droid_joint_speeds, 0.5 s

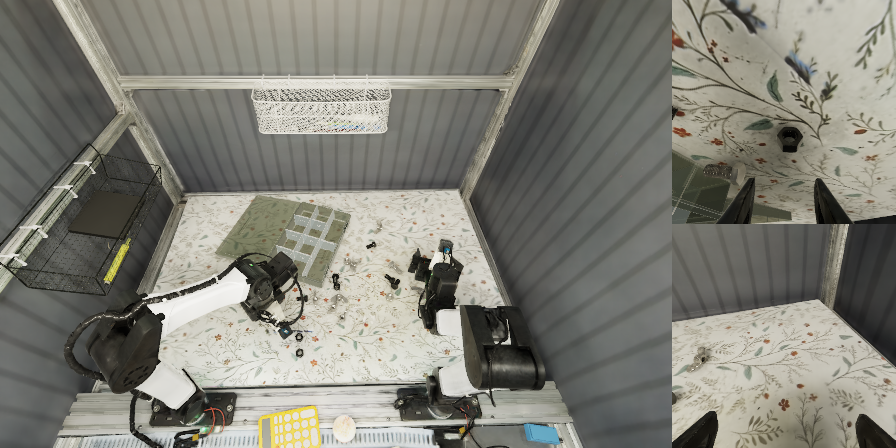R joints -3 84 16 53 11 5, 371 -353 110, 94 -24 -26, -25 -97 -4, 94. L joints -41 91 59 -54 -16 100, 243 152 62, 22 16 -96, -63 77 -2, 42. Camera -124 -50 874, 63 -1 -77, -2 -100 -1

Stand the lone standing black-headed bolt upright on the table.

[0.00, 0.00, 0.00, 0.00, 0.00, 0.00, 0.00, 0.00, 0.01, -0.01, 0.02, 0.00, 0.01, 0.57]
